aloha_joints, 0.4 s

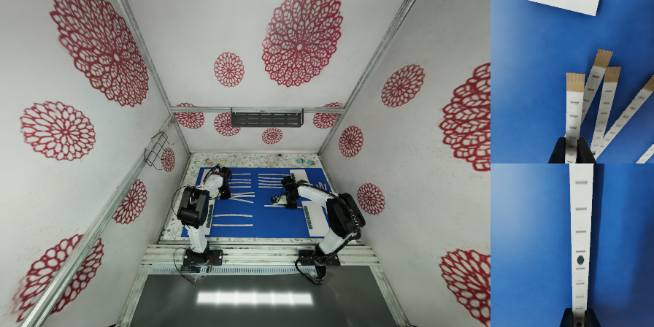R joints 23 102 62 -51 -1 -65, 277 -187 24, 1 2 -100, 100 -5 1, 8. L joints -14 109 73 -52 4 -116, 337 207 34, 4 -9 -100, 98 20 2, 9. Camera -94 83 881, 65 0 -76, 0 -100 0
[-0.239, 1.904, 1.272, -0.900, 0.077, -2.023, 0.10, 0.394, 1.777, 1.080, -0.887, -0.026, -1.127, 0.09]

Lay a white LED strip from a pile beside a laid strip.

[-0.324, 1.493, 0.949, -1.011, 0.098, -1.988, 0.04, 0.394, 1.777, 1.080, -0.887, -0.026, -1.130, 0.05]
